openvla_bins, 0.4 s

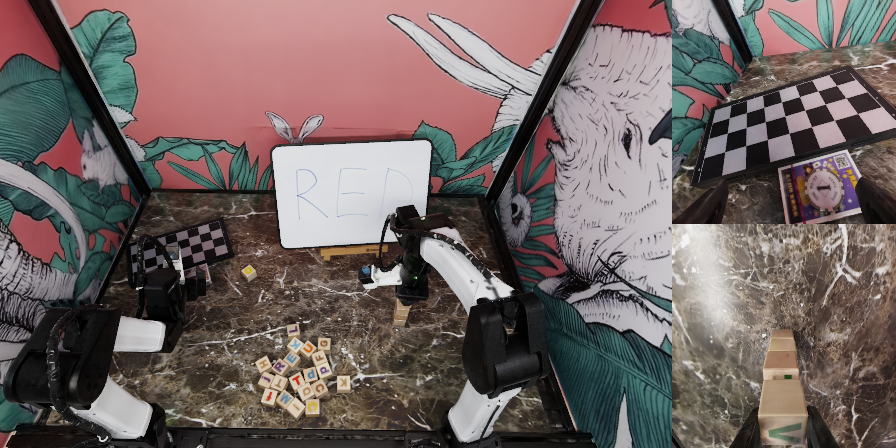R 164 168 857, -1 64 77, 8 -76 64, 29. L -409 123 939, -30 -42 86, 94 -1 33, 93. Camera 893, 2 -64 -77

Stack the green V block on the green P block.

128 128 128 128 128 128 0 128 128 128 128 128 128 255
